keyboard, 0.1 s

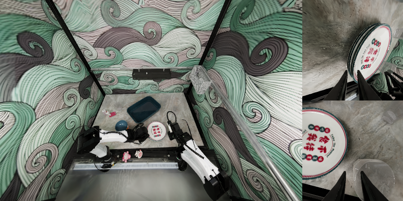R 176 811 307, -9 87 49, 93 -10 36, 34. L -42 842 289, 48 83 30, 70 -57 44, 25. Camera 894, -1 76 65, 100 1 0

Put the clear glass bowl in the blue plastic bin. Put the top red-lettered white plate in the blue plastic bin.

R> f1 x30 L> x22
